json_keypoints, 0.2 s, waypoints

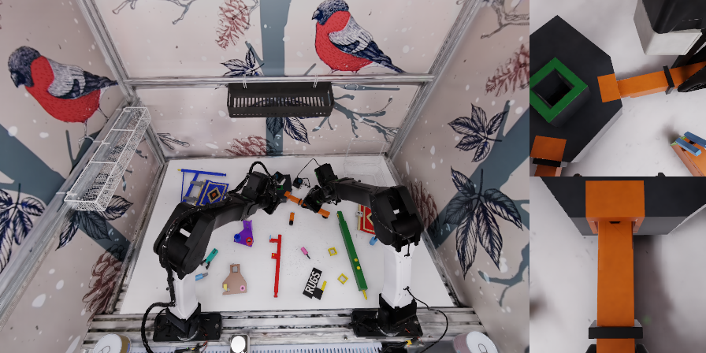R 440 -108 26, 29 42 -86, 84 -55 1, 18. L 418 19 100, 53 -52 -67, -71 -70 -1, 35. Camera -126 65 876, 65 -1 -76, -2 -100 -1
{"right": {"points": [404.9, -158.3, 129.4, 423.6, -97.2, 26.1, 455.4, -117.9, 26.5]}, "left": {"points": [354.4, 81.4, 180.5, 397.9, -0.8, 99.7, 437.2, 38.3, 100.1]}}

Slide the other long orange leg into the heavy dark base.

{"right": {"points": [406.6, -158.9, 127.8, 432.8, -101.4, 25.3, 449.6, -112.3, 25.4]}, "left": {"points": [354.6, 81.3, 180.8, 397.6, -1.1, 99.8, 437.5, 38.6, 100.3]}}
